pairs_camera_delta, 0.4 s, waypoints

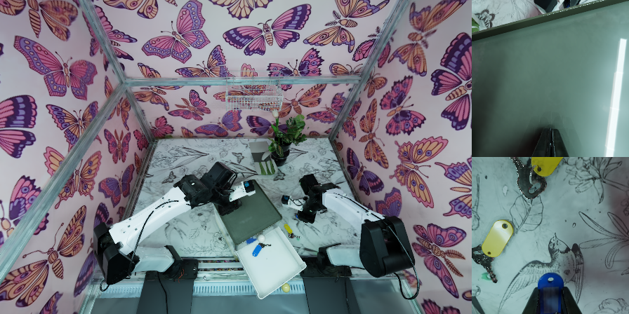R 298 271 875, -7 61 79, 44 -69 58, 20. L 11 179 734, 58 40 71, 22 76 -62, 0. Camera 902, -1 -64 -77

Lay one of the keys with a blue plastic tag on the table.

R: position x=+3 y=+21 z=+25 rotation rx=-0.2 ry=+0.5 rz=-0.4 grip=+16 | L: position x=-5 y=+5 z=+2 rotation rx=-0.9 ry=-1.4 rz=+0.6
